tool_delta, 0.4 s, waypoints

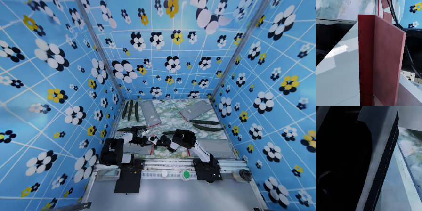R -134 889 309, -98 17 13, 13 -1 99, 27. L -90 827 281, 94 32 -9, 32 -95 -4, 1. Camera 915, -3 76 65, 100 4 0

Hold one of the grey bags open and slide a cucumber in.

R485495453503487500499 L500499501501499501499
